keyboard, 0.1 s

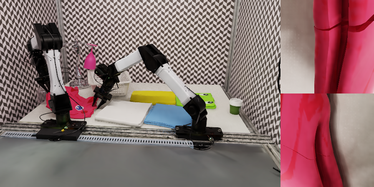R -243 520 1224, -52 85 0, 85 52 -1, 22. L -480 436 1217, 24 96 -10, 90 -26 -34, 15. Camera 541, 0 34 94, 100 0 0

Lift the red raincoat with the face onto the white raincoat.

R> r13 x22 L> x15
